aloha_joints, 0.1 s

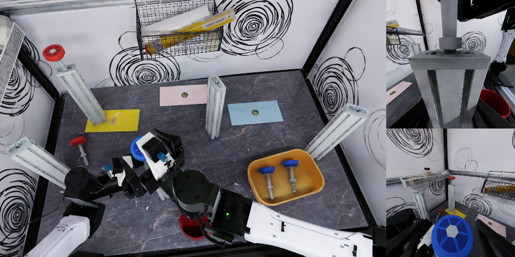R joints 69 87 73 13 24 1, 245 125 385, 72 69 -2, 69 -72 -1, 91. L joints -9 67 19 51 64 -1, 248 116 239, 30 -95 3, -95 -30 -2, 61. Camera 15 4 865, 50 1 -87, -1 -100 -1
[-0.153, 1.168, 0.323, 0.890, 1.119, -0.024, 0.65, 1.197, 1.527, 1.267, 0.223, 0.422, 0.024, 0.98]

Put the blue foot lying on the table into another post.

[-0.154, 1.175, 0.322, 0.886, 1.115, -0.025, 0.42, 1.091, 1.471, 1.209, 0.257, 0.036, 0.002, 1.00]
